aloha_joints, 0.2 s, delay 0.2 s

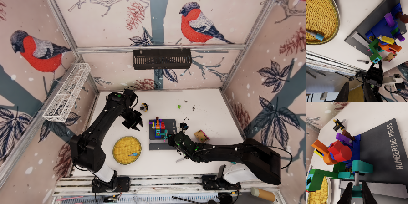R joints 57 81 28 18 22 62, 250 -37 98, 72 43 -55, 0 -79 -61, 12. L joints -20 92 89 -84 25 -65, 248 141 216, -11 -41 -90, 72 -66 21, 22. Camera -119 63 883, 64 0 -77, -2 -100 -1
[-0.346, 1.606, 1.552, -1.472, 0.442, -1.131, 0.25, 0.995, 1.416, 0.487, 0.312, 0.387, 1.076, 0.13]

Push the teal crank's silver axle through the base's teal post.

[-0.346, 1.606, 1.552, -1.472, 0.442, -1.131, 0.24, 0.970, 1.420, 0.500, 0.304, 0.359, 1.060, 0.06]
